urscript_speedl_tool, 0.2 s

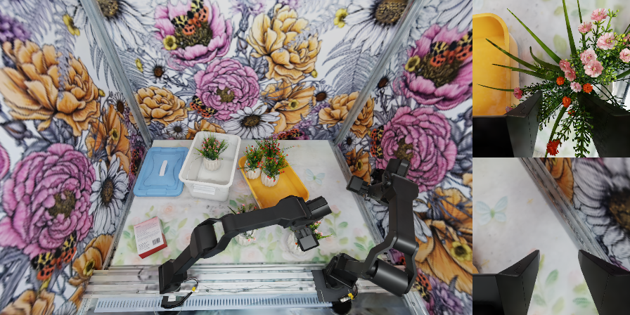R 546 692 411, 26 87 43, 86 -1 -50, 43. L 257 743 307, 34 90 26, 33 14 -93, 38. Camera 882, 2 76 65, 100 -2 0

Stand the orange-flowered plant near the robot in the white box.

speedl(in_tool([0.000, 0.000, 0.000, 0.00, 0.00, 0.00]), a=5) # right
rq_move(128) # right
speedl(in_tool([0.002, 0.013, 0.147, 0.00, 0.00, 0.00]), a=5) # left
rq_move(141) # left
